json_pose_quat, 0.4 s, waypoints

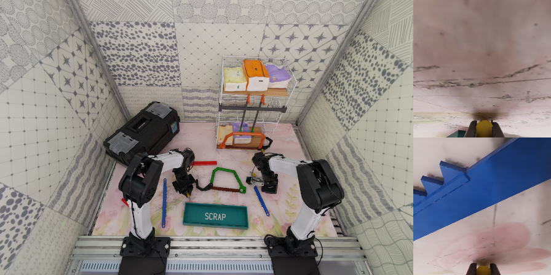R 247 -281 17, -11 -35 -93, 94 -35 2, 13. L 225 147 18, -32 -17 -93, 48 -88 0, 14. Camera -119 62 894, 63 -1 -78, 0 -100 1
{"right": {"position": [0.247, -0.281, 0.017], "rotation": [0.114, 0.808, 0.560, -0.145], "gripper": 0.013}, "left": {"position": [0.225, 0.147, 0.018], "rotation": [0.045, 0.951, 0.245, -0.182], "gripper": 0.014}}

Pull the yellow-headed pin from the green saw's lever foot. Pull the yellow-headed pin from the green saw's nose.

{"right": {"position": [0.241, -0.282, 0.016], "rotation": [0.108, 0.807, 0.558, -0.157], "gripper": 0.000}, "left": {"rotation": [0.045, 0.950, 0.246, -0.187], "gripper": 0.000}}
